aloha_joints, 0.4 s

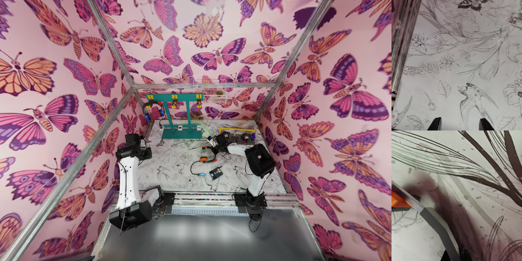R joints 27 108 59 -8 -9 -15, 379 -80 20, 40 39 -83, 70 -71 1, 10. L joints 19 62 68 -73 1 4, 217 378 216, 40 11 -91, 26 -96 0, 33. Camera -107 35 872, 63 3 -78, 2 -100 -2
[0.336, 1.078, 1.195, -1.272, 0.015, 0.074, 0.36, 0.470, 1.894, 1.038, -0.147, -0.158, -0.269, 0.11]

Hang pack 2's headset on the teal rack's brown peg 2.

[0.336, 1.078, 1.195, -1.272, 0.015, 0.074, 0.37, 0.517, 1.854, 1.299, -0.484, -0.190, -0.330, 0.00]
